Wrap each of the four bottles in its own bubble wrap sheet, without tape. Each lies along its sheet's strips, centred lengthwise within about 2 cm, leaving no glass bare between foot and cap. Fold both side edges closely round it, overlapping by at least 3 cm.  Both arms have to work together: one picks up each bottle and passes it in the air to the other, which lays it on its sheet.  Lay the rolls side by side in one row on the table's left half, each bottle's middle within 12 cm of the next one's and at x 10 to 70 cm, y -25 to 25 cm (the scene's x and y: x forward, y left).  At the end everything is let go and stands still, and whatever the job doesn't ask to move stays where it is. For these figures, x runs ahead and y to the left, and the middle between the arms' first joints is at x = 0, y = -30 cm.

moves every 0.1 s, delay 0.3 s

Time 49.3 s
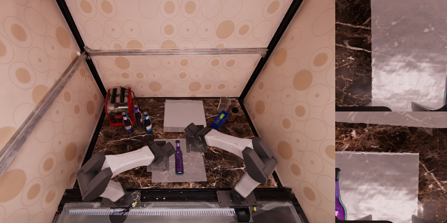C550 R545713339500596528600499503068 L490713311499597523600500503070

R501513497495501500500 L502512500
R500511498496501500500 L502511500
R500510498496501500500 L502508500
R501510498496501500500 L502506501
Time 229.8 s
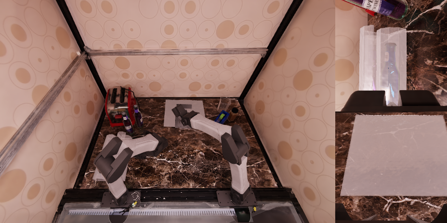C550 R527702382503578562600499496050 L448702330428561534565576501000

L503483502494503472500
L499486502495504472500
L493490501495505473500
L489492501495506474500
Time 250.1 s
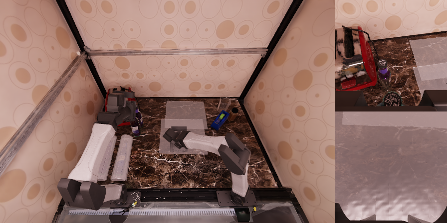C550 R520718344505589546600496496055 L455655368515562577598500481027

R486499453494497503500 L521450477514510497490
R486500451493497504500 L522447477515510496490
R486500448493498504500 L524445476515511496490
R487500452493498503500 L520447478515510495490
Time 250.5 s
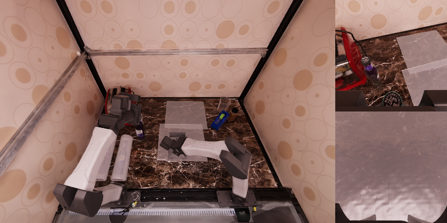C550 R517718332505590543600496497055 L464654361524562574595499470027

R486500452492498503500 L509450485515506495490
R487501453492498504500 L501454492515502495490
R486501455492498504500 L499457494514501496490
R487501457492497504500 L499458494513501496490
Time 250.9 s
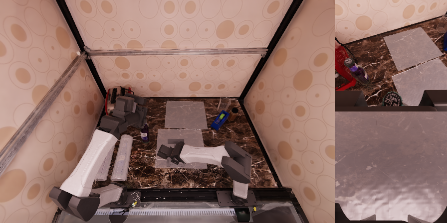C550 R515718322505591542600496497055 L471650355532562572592499460027

R488501459492497504500 L498458494513501496490
R488501460492497503500 L498458495514500495490
R488493467494497506500 L498463495513500496490
R488486474494497508500 L499474496509500497490
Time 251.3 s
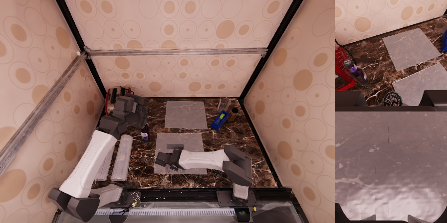C550 R514718314505591540600496497055 L472649355533561572591499459027

R489481480495497509500 L500489499504500499490
R488481482496497509500 L501501502
R487477485497497510500 L501505503
R486474488499497511500 L500505502
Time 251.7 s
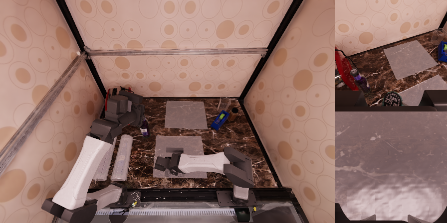C550 R513718309504592538600497497055 L471639353535551579591500459027

R485471490500497512500 L500505502
R483468492501497513500 L501505502
R481465494502498514500 L501505502
R480462496503498514500 L500505502
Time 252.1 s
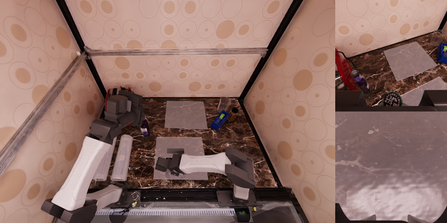C550 R514718306504594535600497497055 L471638353535550579591500459027

R479462497503498515500 L500505502
R478463498504498515500 L500504501
R478465499504498515500 L500503500
R478466499504498514500 L499503500
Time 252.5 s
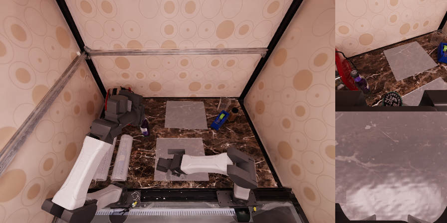C550 R515717305504594533600497498055 L471638353535550579591500459027

R478467499504498514500 L500503500
R477466500504498514500 L500503500
R479469501503499513500 L499503500
R483476502503499510500 L500503500
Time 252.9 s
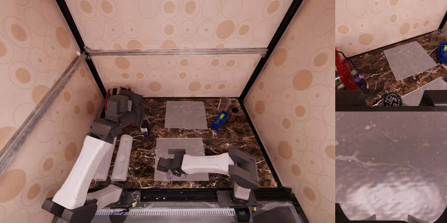C550 R516716304503594533600498498055 L471639354535551579591500459027

R486483502502500507500 L500503500
R492491501501500504500 L499503500
R497496501 L500502500
R499498501
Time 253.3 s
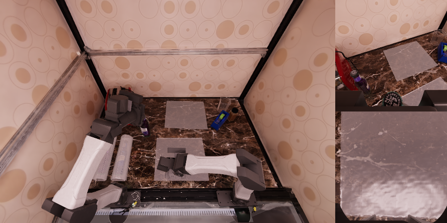C550 R511710304494593535600507500055 L471639354535551579591500459027

hold
hold
hold
R505487512512496504500
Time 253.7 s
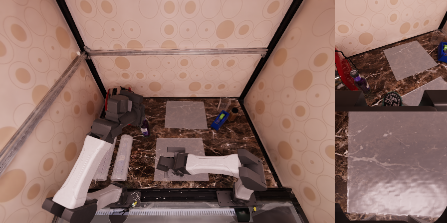C550 R510709304492593536600509500055 L471639354535551578591500459027

R512476522523491508500
R524469530532487508506 L518500500500504500490
R535473534537486503506 L537500500500508500490
R538479536539486499506 L552499500500511499490
R541482536540487497500 L556495500500511498490
R542483535540488495505 L554489500502510497490
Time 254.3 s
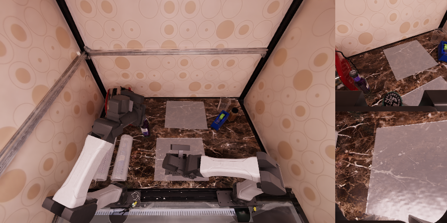C550 R508697310469579553595529511059 L474640354536552578590502457027

R543485535540489493500 L552481502504509496490
R542489536540490491505 L551477502505509495490
R541493535539490490500 L552477502504509495490
R537497532538489489505 L553479501504509496490
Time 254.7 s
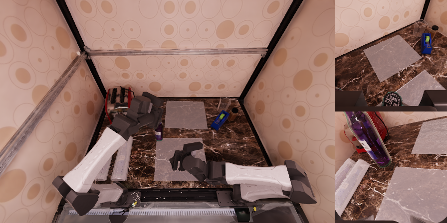C550 R513682320448543574584539537064 L493645353547556568582501442027

R530498527537487489500 L554480501503509496490
R523499523537485489505 L536480501503505496490
R517500520536483490500 L517479501503502495490
R505514508523485487500 L502478501504499495490
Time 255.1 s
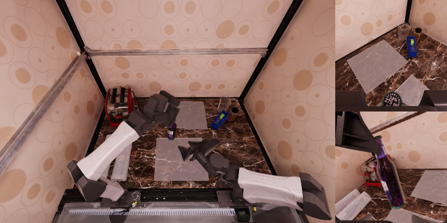C550 R525667333443499582578529555069 L512645354556556562573502432027

R493532497508487483500 L500476502504499495490
R490534491500491486500 L500477501504499495490
R496527495499495490500 L500477501504499495490
R499527499498498492500 L499480501503499496490
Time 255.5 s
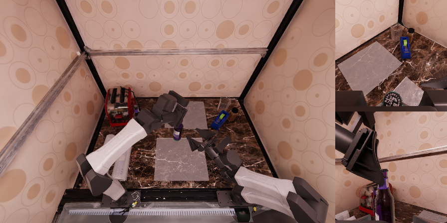C550 R532658342437469571573508568073 L518646353558556559570501429027

R501527500497500492500 L499486500502499497490
R501521501497501494500 L498492500
R502511502499501497500 L498497499
R501506502 L498498499
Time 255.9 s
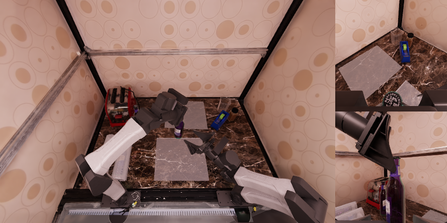C550 R530661339430472566568503573072 L519641354560553560571501429027

R501504501 L498498499
L498498499
L499498499
L499498499
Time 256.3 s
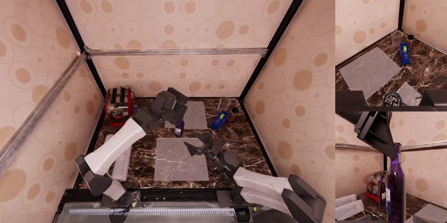C550 R530666340429477567569501573073 L519640354560552561571501430027

L499498499
L499498499
L499498499
L499498499
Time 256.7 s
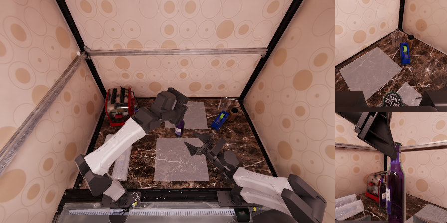C550 R530666340429476567569501573073 L519640354560552561571501430027

L499498499
R490496511 L499498499
R479492521
R478490521
R478478521502500503500
R479476519503500503500
R479478519502500503500
R484481514502500503500
